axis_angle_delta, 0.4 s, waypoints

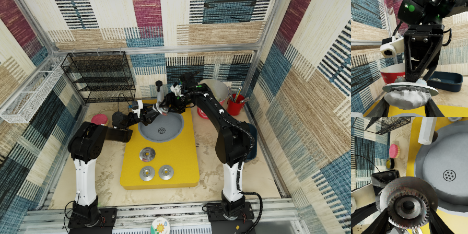R 426 -34 248, 24 73 -64, 12 -67 -73, 53. L 428 11 237, 21 -94 27, -95 -26 -16, 45. Camera -147 -75 853, 64 -1 -77, -4 -100 -2

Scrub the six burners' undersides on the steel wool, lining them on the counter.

right position: 0.5 2.6 2.3; rotation: -0.37 0.43 0.82 1.5; gripper: 2.7
left position: 0.0 0.0 0.0; rotation: -0.26 0.09 0.96 0.1; gripper: 4.1
